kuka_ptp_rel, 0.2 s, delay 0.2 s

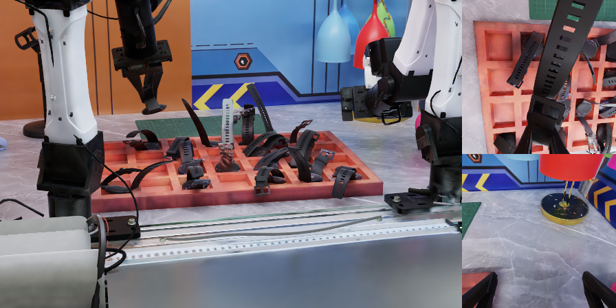R joints 4 89 19 46 11 3, 374 -317 82, 91 -15 -40, -14 -99 4, 96. L joints -28 85 71 -57 1 -26, 286 153 154, 27 -15 -95, -5 -99 14, 19. Camera -1071 299 471, 93 -21 -30, -22 -98 0

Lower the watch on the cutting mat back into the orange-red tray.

L: PTP_REL {A1 -0.80, A2 -3.20, A3 -6.86, A4 3.50, A5 -0.55, A6 -1.32}
L: GRIP(14.2)
